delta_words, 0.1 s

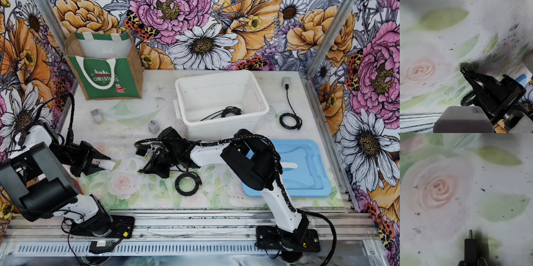R -181 826 378, -81 58 -11, -2 16 99, 8. L -306 738 363, 66 73 17, 37 -52 77, 34. Camera 844, 2 83 55, 100 -2 0

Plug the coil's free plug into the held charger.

R right 11 up 47 tipnear 13 cw 4 tipleft 2 close 8 L right 25 up 6 away 11 tipaway 1 ccw 2 tipright 8 close 34
